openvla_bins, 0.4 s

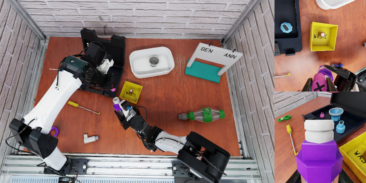R -82 89 835, -66 -49 57, 74 -57 36, 46. L -118 -27 767, 37 25 90, 91 8 -40, 21. Camera 911, 1 -34 -94

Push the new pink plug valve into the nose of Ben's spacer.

128 128 128 128 128 128 2 131 136 131 125 129 127 0
